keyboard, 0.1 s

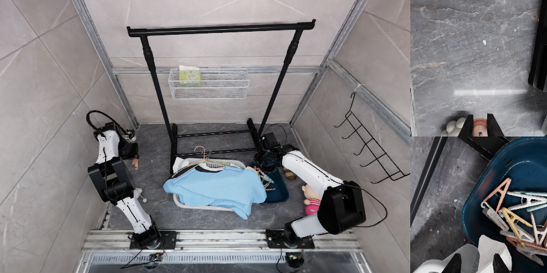R 276 757 453, -8 93 35, 61 33 -72, 32. L -370 740 485, 17 97 16, 98 -19 9, 11. Camera 890, 0 76 65, 100 1 0

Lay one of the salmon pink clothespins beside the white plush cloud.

R> d4 f7 k1 l1 L> a7 f8 s2 k2 e1 x11
